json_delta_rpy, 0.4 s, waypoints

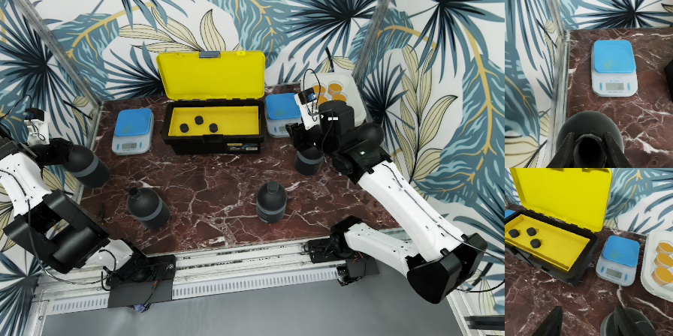R 289 -188 278, 82 32 -47, 37 -93 1, 46. L 326 486 230, 75 -1 -66, -2 -100 0, 24. Camera -181 -28 852, 51 -4 -86, -10 -99 -2

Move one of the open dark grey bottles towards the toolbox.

{"right": {"position": {"x": 0.1, "y": -0.2, "z": -0.1}, "rotation": {"roll": 0.0, "pitch": 0.1, "yaw": 0.0}, "grip": 0.52}, "left": {"position": {"x": -10.8, "y": -143.6, "z": -5.1}, "rotation": {"roll": 0.1, "pitch": -0.7, "yaw": 0.1}, "grip": 0.04}}
